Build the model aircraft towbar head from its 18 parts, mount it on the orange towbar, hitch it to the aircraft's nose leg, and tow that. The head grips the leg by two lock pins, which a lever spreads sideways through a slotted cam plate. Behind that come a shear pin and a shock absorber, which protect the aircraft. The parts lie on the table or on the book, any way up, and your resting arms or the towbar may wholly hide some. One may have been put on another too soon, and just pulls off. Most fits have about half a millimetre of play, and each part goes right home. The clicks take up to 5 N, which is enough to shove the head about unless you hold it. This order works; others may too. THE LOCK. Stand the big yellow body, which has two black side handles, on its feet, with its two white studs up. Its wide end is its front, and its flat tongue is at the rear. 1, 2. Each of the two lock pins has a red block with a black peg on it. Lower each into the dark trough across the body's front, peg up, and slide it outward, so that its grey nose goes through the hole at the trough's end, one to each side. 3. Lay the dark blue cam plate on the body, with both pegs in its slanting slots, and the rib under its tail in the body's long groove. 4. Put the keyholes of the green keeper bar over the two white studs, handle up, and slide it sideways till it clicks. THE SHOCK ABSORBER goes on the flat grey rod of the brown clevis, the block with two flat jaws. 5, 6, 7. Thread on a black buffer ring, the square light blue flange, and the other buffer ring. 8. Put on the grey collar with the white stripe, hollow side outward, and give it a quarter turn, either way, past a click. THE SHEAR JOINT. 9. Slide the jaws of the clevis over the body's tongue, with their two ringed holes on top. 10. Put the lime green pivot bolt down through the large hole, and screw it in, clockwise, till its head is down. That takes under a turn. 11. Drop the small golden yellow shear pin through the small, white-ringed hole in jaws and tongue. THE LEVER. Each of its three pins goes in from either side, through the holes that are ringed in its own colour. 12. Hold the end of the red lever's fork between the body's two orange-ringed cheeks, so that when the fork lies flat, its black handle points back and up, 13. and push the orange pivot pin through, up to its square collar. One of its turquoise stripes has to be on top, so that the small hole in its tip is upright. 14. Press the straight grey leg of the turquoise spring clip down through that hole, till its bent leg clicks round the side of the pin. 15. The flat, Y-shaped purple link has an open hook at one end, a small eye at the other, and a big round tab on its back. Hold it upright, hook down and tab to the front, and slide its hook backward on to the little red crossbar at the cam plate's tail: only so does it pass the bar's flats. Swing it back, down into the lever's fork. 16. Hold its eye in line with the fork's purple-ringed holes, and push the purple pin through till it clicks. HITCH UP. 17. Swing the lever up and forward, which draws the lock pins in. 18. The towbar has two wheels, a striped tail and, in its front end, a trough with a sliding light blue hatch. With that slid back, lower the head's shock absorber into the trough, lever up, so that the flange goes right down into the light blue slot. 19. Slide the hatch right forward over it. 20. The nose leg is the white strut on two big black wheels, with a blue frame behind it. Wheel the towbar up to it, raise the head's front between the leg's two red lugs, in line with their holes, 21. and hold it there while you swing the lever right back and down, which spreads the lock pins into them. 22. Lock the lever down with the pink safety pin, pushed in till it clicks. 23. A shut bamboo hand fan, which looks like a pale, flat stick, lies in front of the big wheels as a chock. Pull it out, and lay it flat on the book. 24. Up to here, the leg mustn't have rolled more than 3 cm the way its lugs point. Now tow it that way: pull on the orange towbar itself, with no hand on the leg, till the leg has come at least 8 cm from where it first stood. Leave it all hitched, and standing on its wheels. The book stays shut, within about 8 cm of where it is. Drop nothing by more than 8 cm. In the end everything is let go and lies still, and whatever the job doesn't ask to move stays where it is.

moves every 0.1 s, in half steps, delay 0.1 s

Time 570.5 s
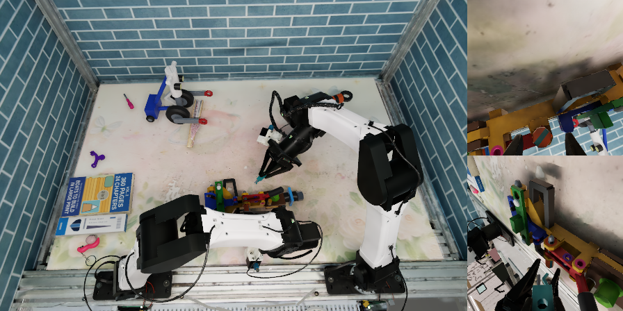C559 R515677341437564457568573509016 L504693318472573562405471491036

L500506514501500490500
L502504514501498490500
L503500510501498490500
L503496508501500492500
